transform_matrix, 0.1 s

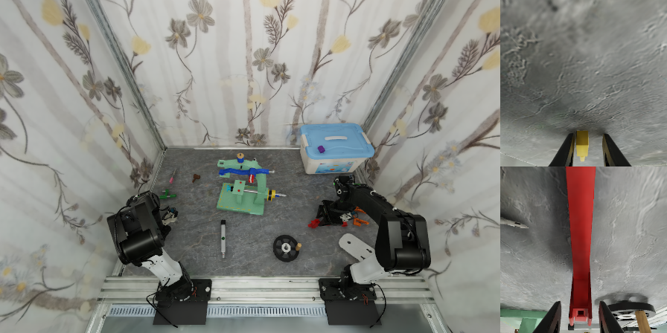R 248 -245 64, -1 38 -93, -100 -7 -1, 34. L 181 449 18, -25 10 -96, -42 -91 2, 26. Camera -126 60 897, 63 0 -78, 0 -100 0
right matrix: 0.074 -0.997 -0.014 0.248 -0.924 -0.073 0.376 -0.245 -0.376 -0.015 -0.927 0.064; gripper: 0.034
left matrix: 0.874 -0.418 -0.247 0.181 -0.408 -0.908 0.095 0.449 -0.264 0.018 -0.964 0.018; gripper: 0.026

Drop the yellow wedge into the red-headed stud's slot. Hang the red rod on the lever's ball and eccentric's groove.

right matrix: 0.073 -0.997 -0.019 0.249 -0.925 -0.075 0.373 -0.243 -0.373 -0.010 -0.928 0.062
left matrix: 0.878 -0.419 -0.230 0.183 -0.406 -0.908 0.105 0.453 -0.253 0.001 -0.967 0.017
